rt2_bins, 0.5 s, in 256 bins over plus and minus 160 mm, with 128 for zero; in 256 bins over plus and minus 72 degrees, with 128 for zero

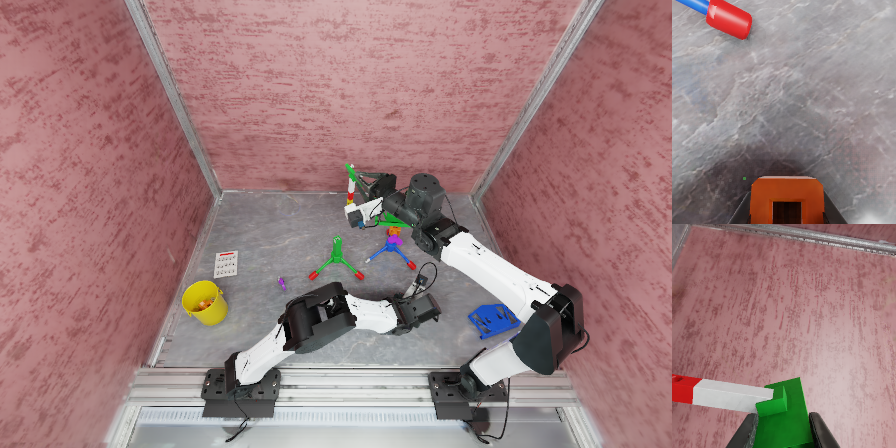R 407 2 396, 71 70 -4, -8 13 99, 33. L 240 -188 18, 60 -37 -71, -52 -86 1, 34. Camera -120 75 863, 63 -2 -78, 0 -100 3

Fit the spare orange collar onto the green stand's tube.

0 116 116 115 127 127 128 200 128 129 146 128 128 128 255
